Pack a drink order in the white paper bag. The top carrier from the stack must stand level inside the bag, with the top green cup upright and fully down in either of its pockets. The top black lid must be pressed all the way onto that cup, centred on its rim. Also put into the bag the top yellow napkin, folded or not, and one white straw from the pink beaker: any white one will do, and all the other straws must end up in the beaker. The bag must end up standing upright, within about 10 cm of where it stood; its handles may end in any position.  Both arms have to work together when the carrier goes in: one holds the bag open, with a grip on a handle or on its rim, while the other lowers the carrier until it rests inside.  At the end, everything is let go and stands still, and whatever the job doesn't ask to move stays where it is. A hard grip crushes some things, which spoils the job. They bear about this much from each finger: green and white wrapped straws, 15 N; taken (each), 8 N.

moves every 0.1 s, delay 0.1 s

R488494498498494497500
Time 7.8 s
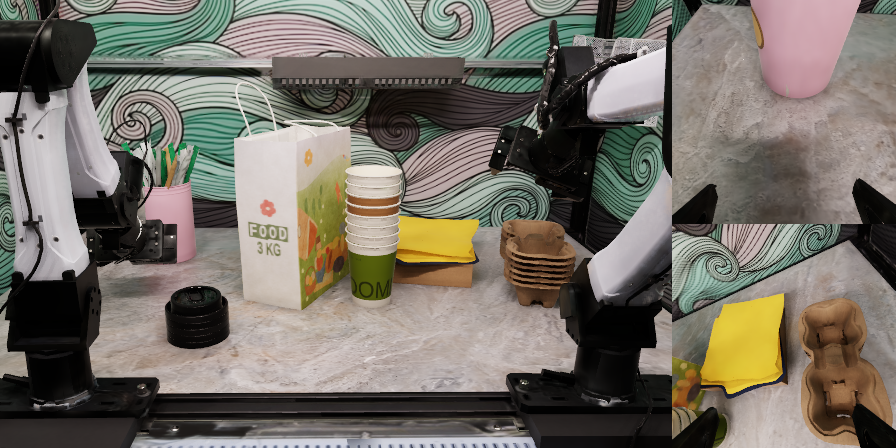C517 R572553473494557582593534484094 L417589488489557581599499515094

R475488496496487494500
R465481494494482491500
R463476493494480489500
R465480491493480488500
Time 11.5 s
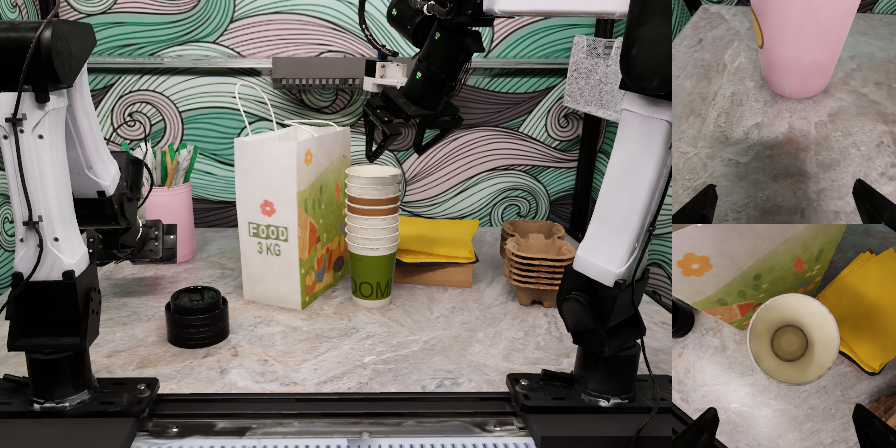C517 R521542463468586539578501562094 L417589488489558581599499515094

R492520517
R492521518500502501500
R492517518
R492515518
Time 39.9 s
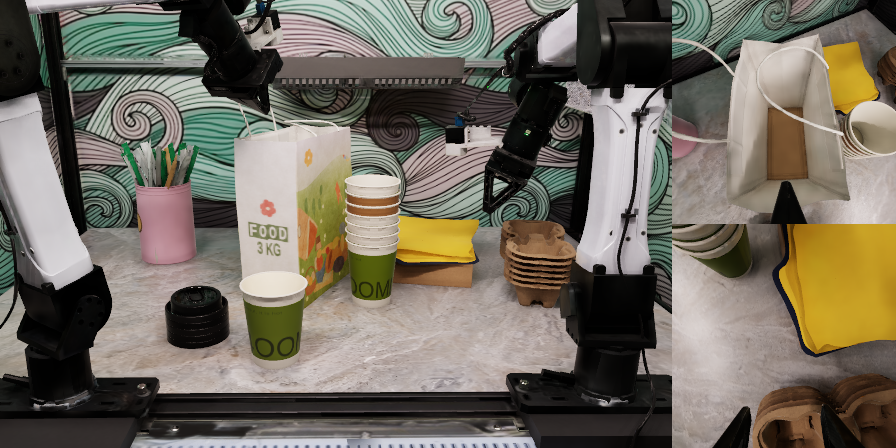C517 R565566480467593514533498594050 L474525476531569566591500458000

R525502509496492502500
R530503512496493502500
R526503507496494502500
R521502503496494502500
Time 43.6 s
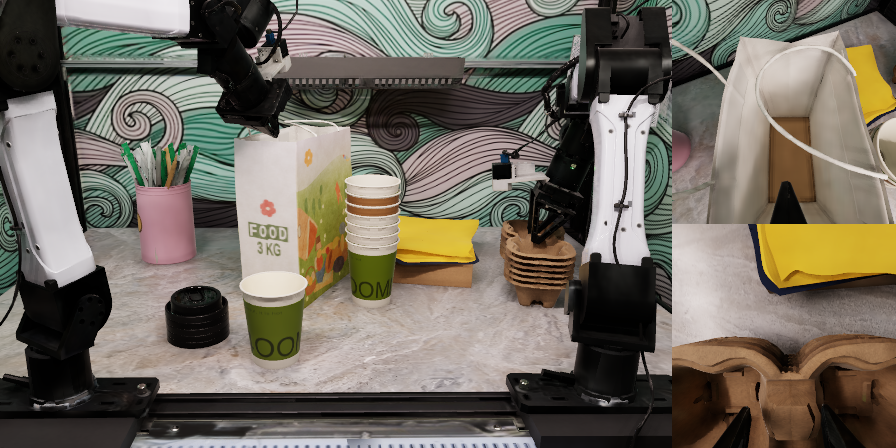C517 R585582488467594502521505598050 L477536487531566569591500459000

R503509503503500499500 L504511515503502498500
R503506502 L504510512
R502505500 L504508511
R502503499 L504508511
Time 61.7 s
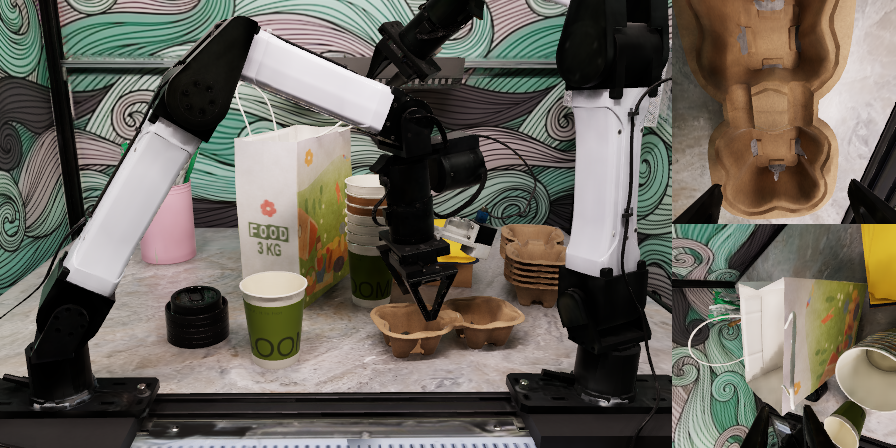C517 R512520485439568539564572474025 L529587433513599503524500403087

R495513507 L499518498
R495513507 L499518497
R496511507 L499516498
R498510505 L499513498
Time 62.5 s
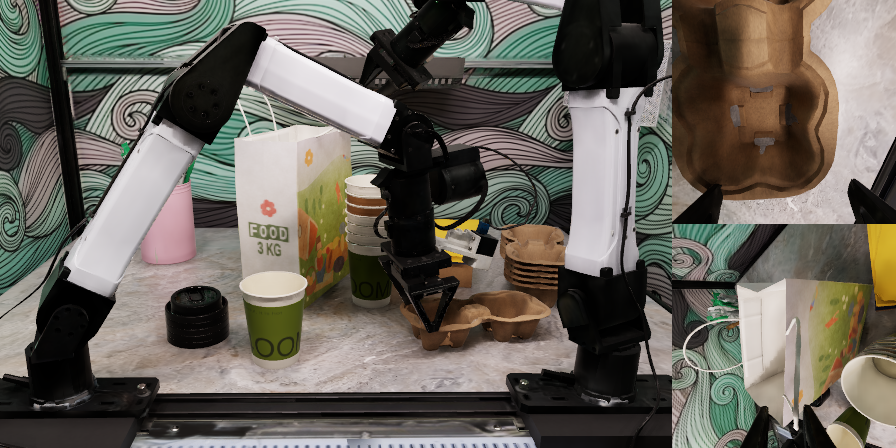C517 R510522487439568540564572474025 L529591434514599503524500403087

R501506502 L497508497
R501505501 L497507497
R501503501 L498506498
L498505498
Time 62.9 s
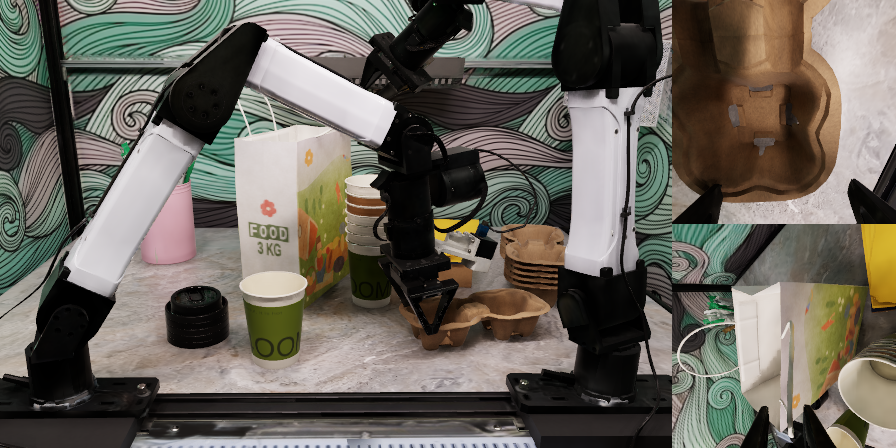C517 R510524487441570540565571472025 L529592433513599503524500403087

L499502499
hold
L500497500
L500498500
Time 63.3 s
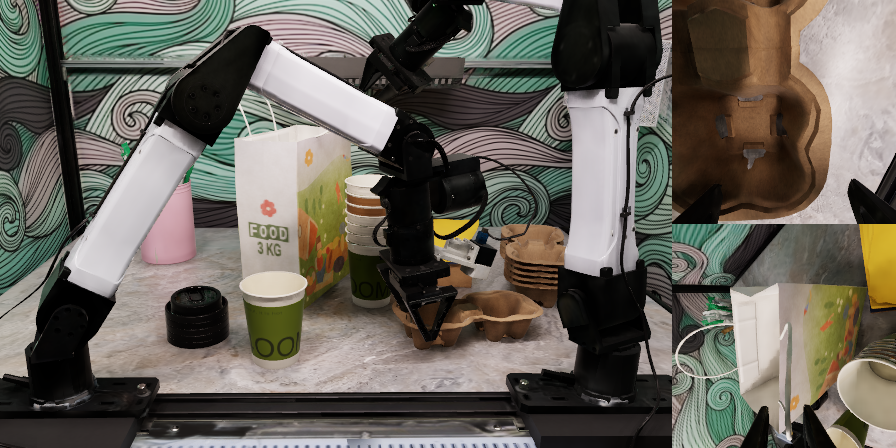C517 R510524487441570540565571472025 L528593433512599503524500403087

L500498501
L500498501
L500498501
L500498500
L500498500
L500498500
L503484502
L505471503
L520471511501501497500
L531479518501501496500
L527494516
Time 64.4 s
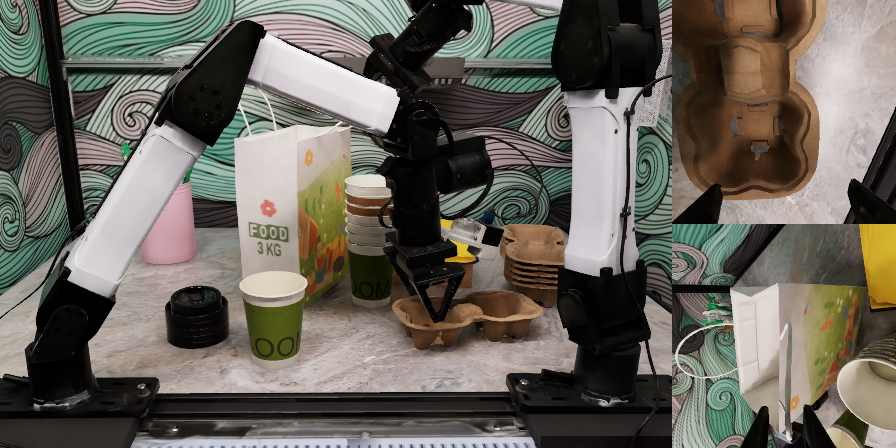C517 R510524487441570540565571472025 L535584435517598504524500403087

L523506517500501501500
L520506516500501501500
L523501517
L517498513
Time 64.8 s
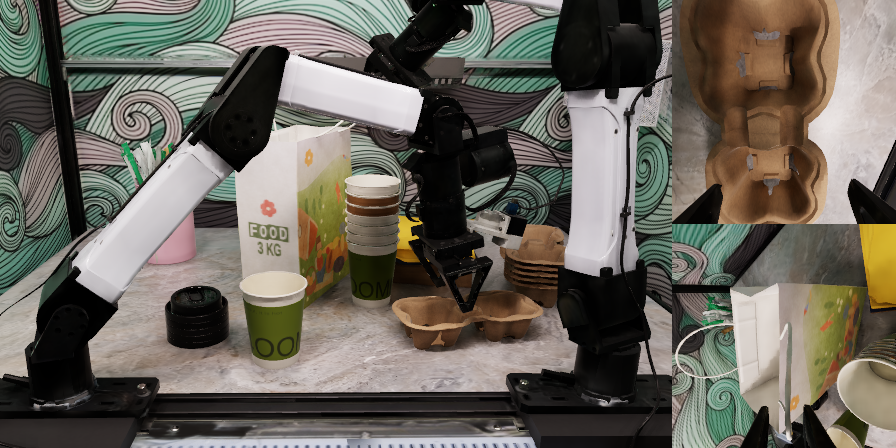C517 R510524487441570540565571472025 L544586440518598505525500403087

L511504510
L505510507
L506513507
L505512507
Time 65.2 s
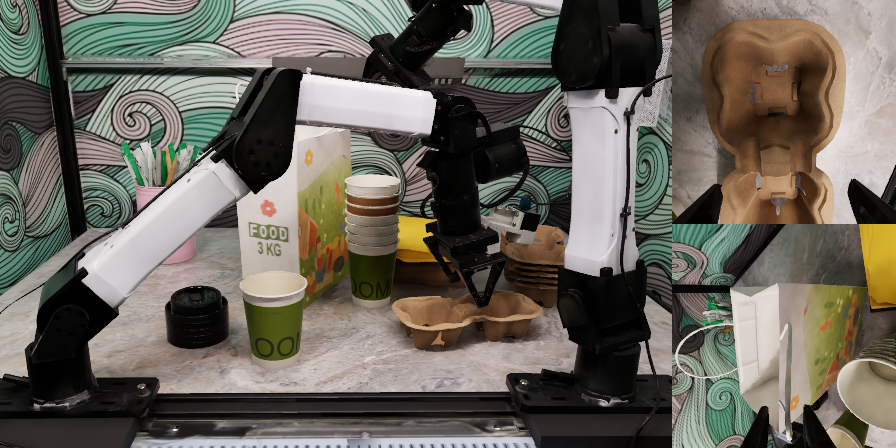C517 R510524487441570540565571472025 L548587442518598505524500403087

L503510505
L501509504
L501509503
L501512503
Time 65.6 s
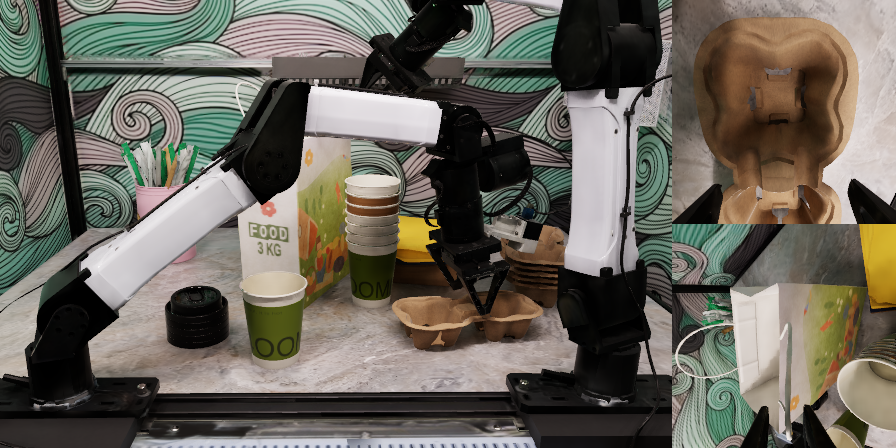C517 R510524487441570540565571472025 L548589443517598504525500403087

L501512503500502501500
L502508504
L502505504
L502504504
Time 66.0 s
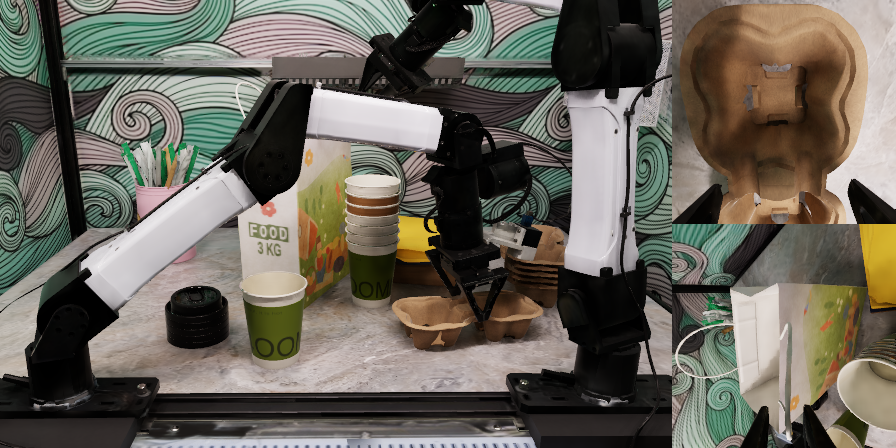C517 R510524487441570540565571472025 L548592443516599504524500403087

L503502504
L502502504
L502502504
L502502503
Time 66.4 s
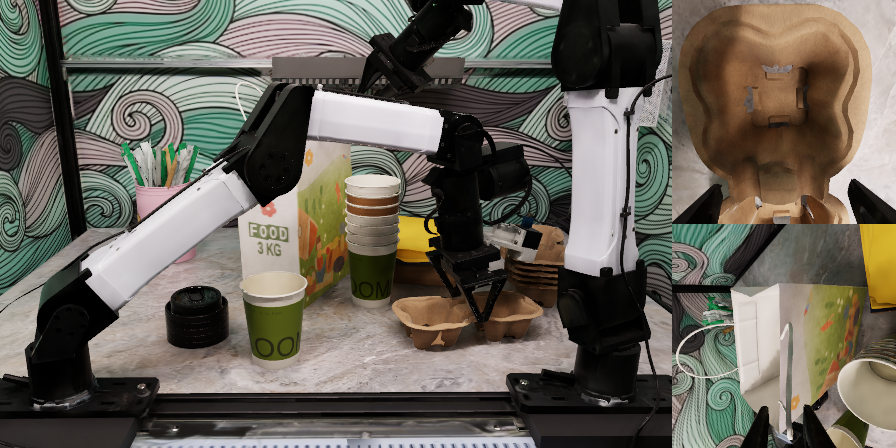C517 R510524487441570540565571472025 L548592443516599504523500403087

L502501501
L502500500
hold
hold
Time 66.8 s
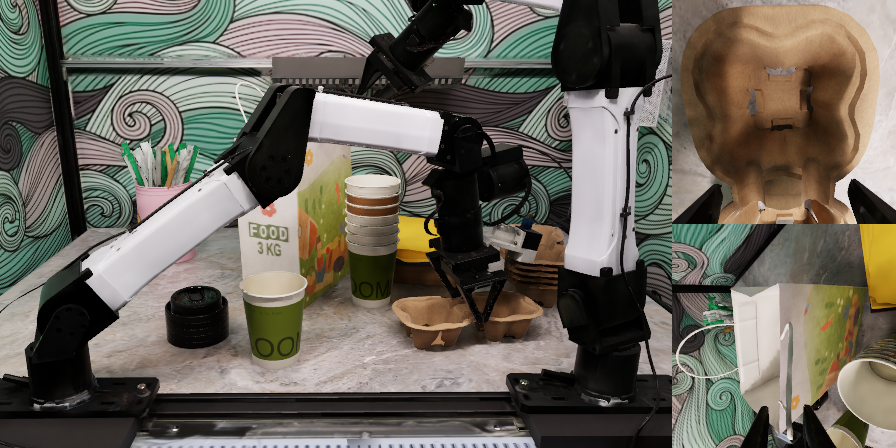C517 R510524487441570540565571472025 L548593444516599504523500403087

hold
L501500500
L500501500
R500500500500499500495 L500501501500500500495
R500500500500499500495 L500502500500500500495
R500500499500499500495 L499502500500500500495
R500501499500499500495 L499502500500500500495
R500501499500499500495 L498502499500500501495
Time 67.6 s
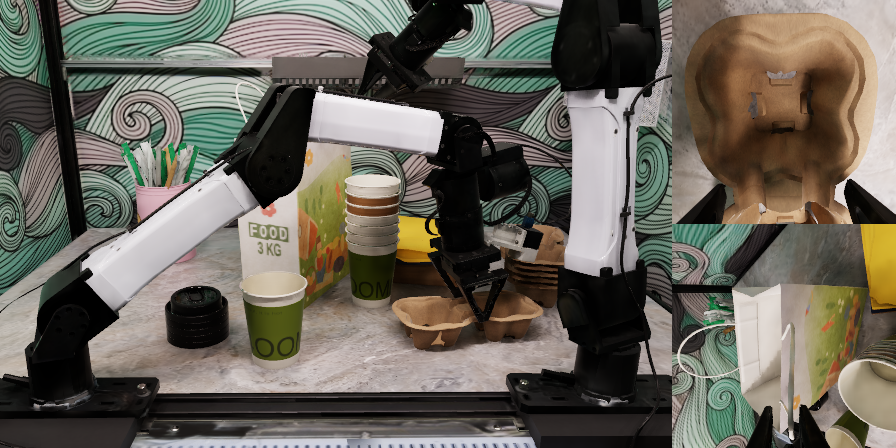C517 R510524487441570541565571473018 L549592444518598504523500403080

R500501499500500500495 L497502499499500501495
R499501499500500500495 L496502499499500501495
R500501499500500500495 L497502499499500501495
R500501499500500500495 L497501499
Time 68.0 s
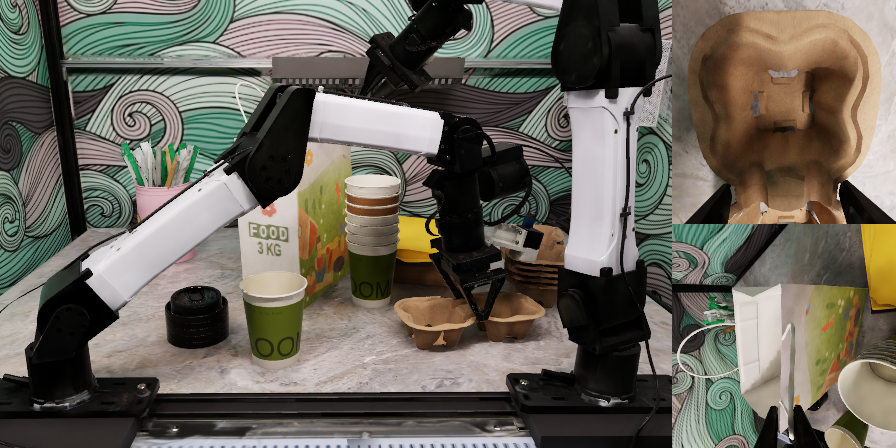C517 R510524487441570541565571473010 L549593444517598504523500403073

R500501499500500500495 L498500500
R500501499500500500495 L498500500
L498500499
L498500499
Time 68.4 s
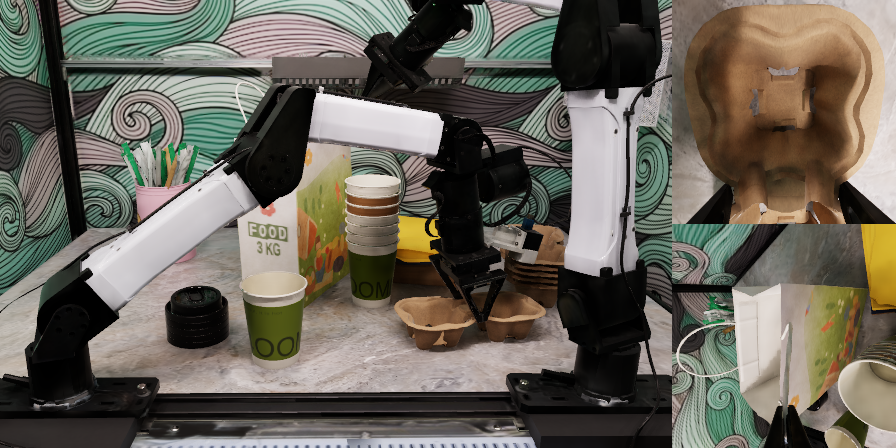C517 R510524488441569541565571473004 L549593444518598504523500403073

L498500500
R501501499499500500509
R501501498
R501501498
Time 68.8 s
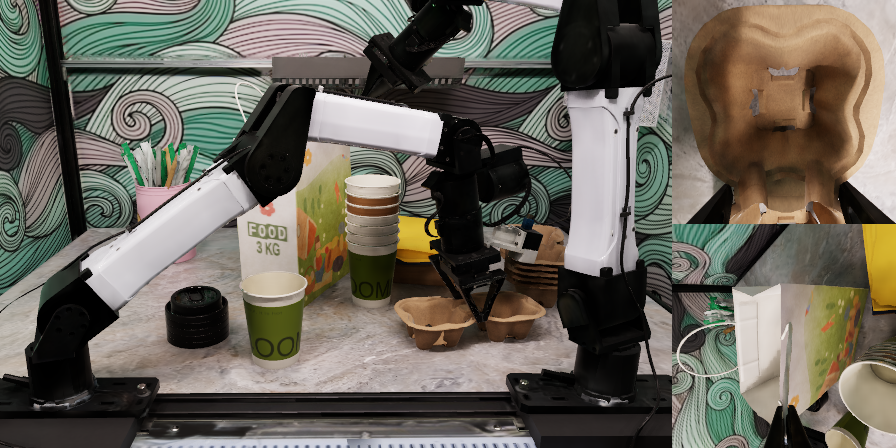C517 R510524488441569541565571474004 L549593444518598504523500403073

R500500498
hold
hold
hold
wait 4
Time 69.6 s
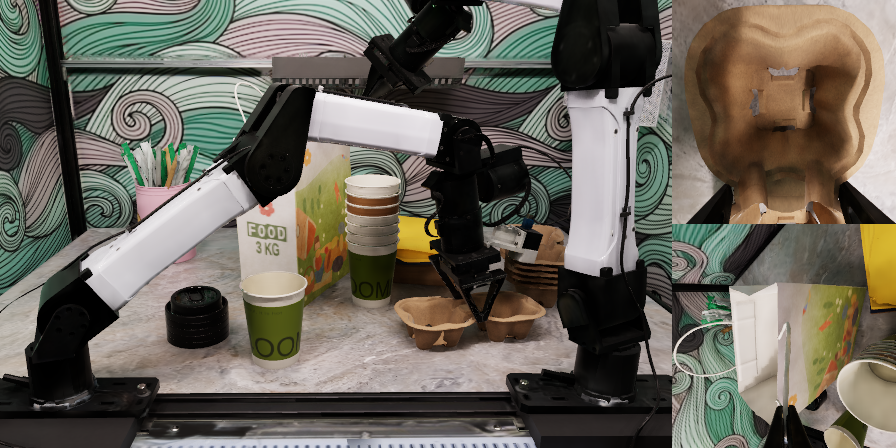C517 R510525487441570540565571473004 L549593444518598504523500403073

hold
R499498500
R499497501
R500497501 L496485498501500499500
R500497501 L492471497501500498500
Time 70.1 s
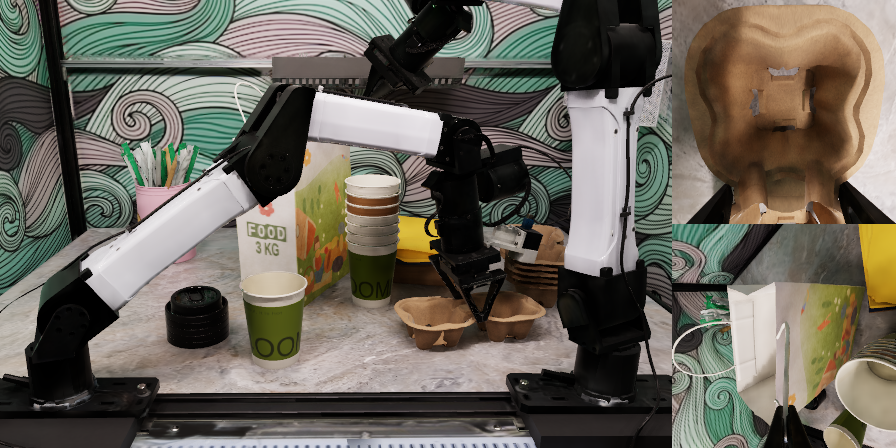C517 R510525487441570540566570472004 L549593444518598504523500403073

R499497501 L487449494503499494500
R499497501 L488428492505499489500
R499498501 L484413492508496485500
R499498501 L495428497508496485500
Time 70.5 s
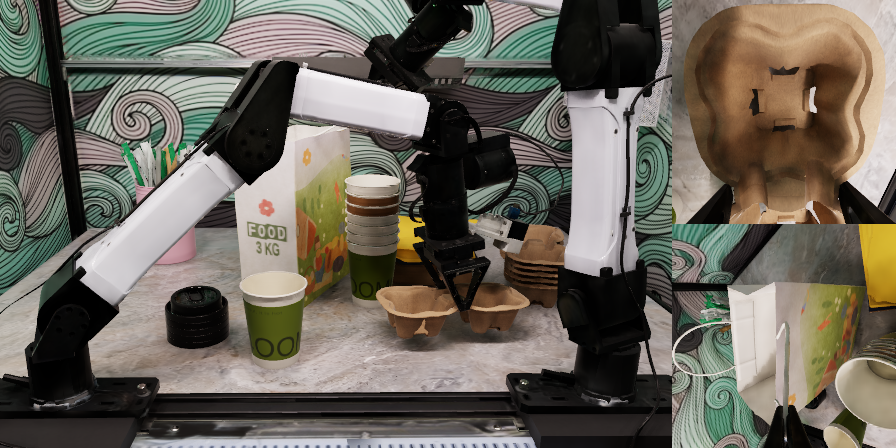C517 R510524487441570540565570473004 L541584441516599503523499403073

R499498501 L489436497508493485500
R500498502 L479447498508488487500
R500499502 L463449496508484488500
R499499501 L459438498511481485500
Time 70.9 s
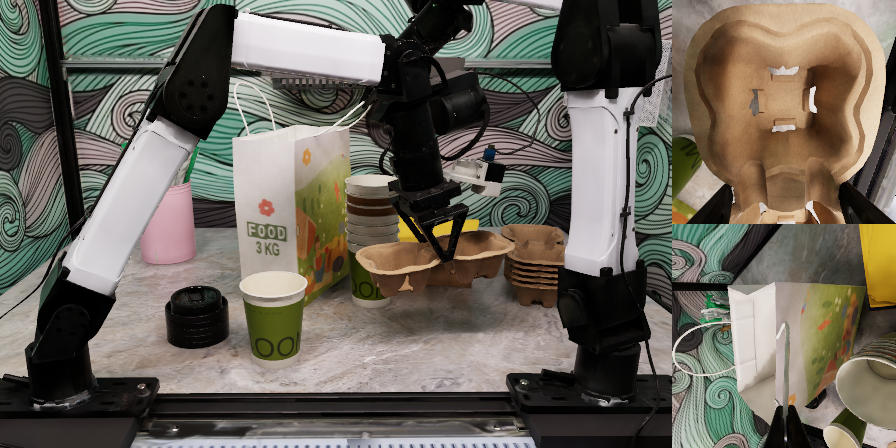C517 R510524487441570539565570473004 L530567438524597509530501404073

R499499501 L460430501513479482500
R499499501 L460432504513478482500
R500499502 L459438504512477483500
L456442505511477485500
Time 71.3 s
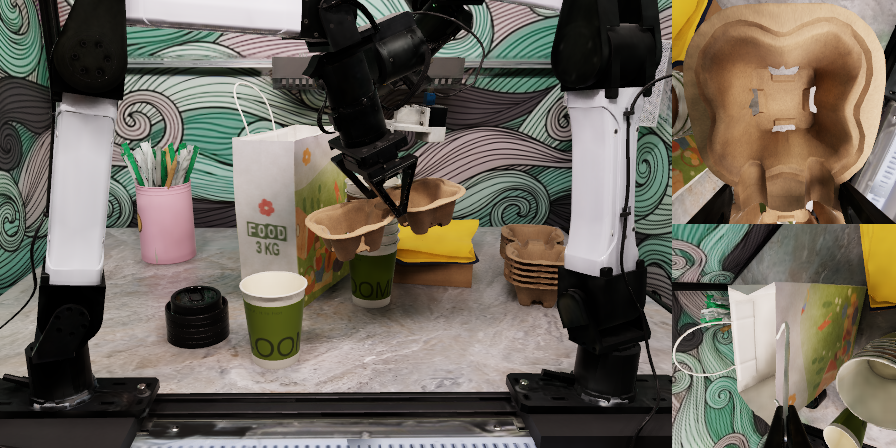C517 R510524487441570540565571473004 L513548435534591523546505411073

L453443505511476486500
L450443508511476487500
L447443510511475487500
L446444516510475488500
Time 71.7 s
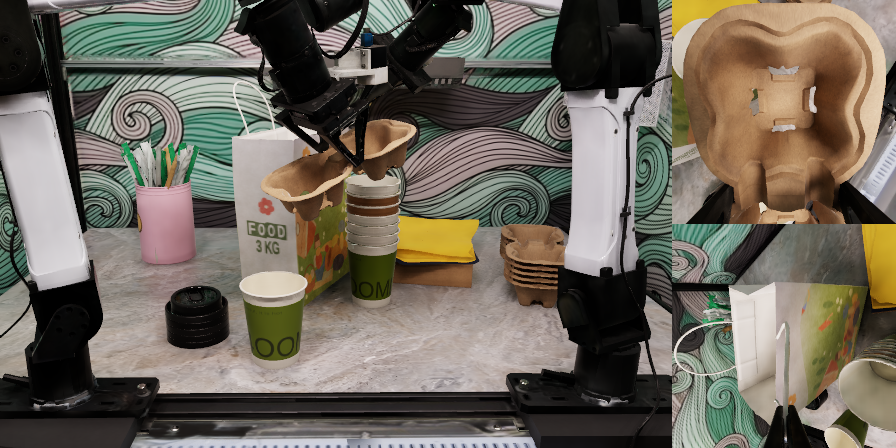C517 R510524487440570540565571473004 L498532435538584538563506423073

L447444520510474488500
L453442532511475487500
L458441540512476486500
L470450546511480488500
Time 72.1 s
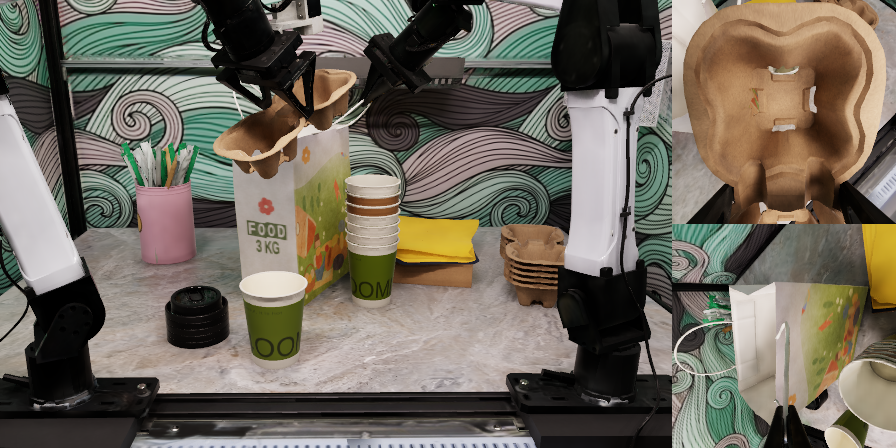C517 R510524487440570540565571473004 L482518443534578553581505441073

L482459545509485490500
L492467544508489492500
L501476533506495494500
L507480534506498494500
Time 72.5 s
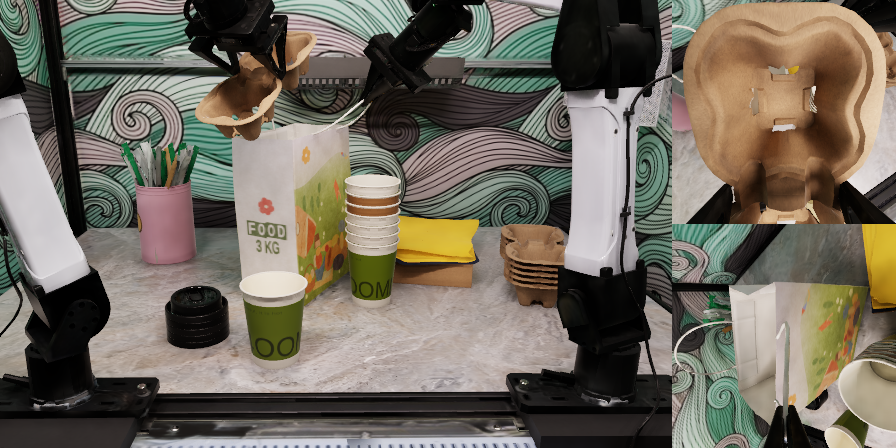C517 R510524487440570540565571473004 L474511456528574561590503456073

L512479538507499493500
L514476547508498492500
L515477538508499493500
L517479538508501493500
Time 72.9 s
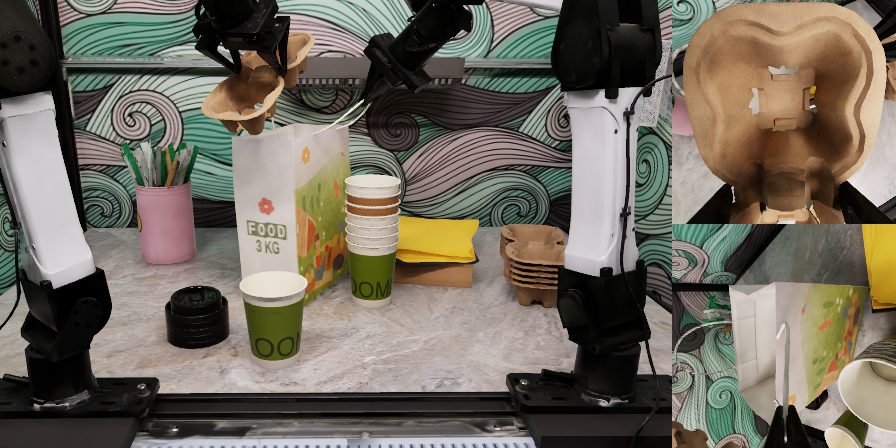C517 R510524487440570540565571473004 L475511467526574562591502459073

L519480539508502493500
L519480545508501493500
L519482539508501494500
L518483534507502495500
